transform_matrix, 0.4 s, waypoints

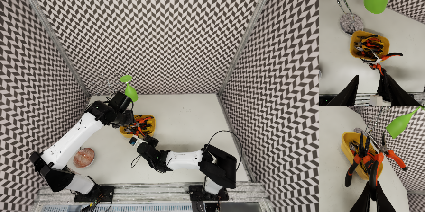R 267 33 134, 88 29 -38, 48 -53 70, 13. L 303 123 255, 44 -11 -89, 18 -96 21, 57. Camera -106 -51 869, 64 0 -77, -1 -100 -1
right matrix: -0.002 0.478 0.878 0.267 0.800 -0.526 0.288 0.033 0.600 0.703 -0.382 0.134; gripper: 0.013
left matrix: 0.879 0.178 0.442 0.303 0.249 -0.962 -0.109 0.123 0.406 0.206 -0.890 0.255; gripper: 0.057

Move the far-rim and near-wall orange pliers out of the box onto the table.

right matrix: 0.003 0.352 0.936 0.278 0.705 -0.664 0.248 0.027 0.709 0.660 -0.250 0.169; gripper: 0.000
left matrix: 0.763 0.541 0.355 0.312 0.596 -0.801 -0.061 0.062 0.251 0.258 -0.933 0.266; gripper: 0.056
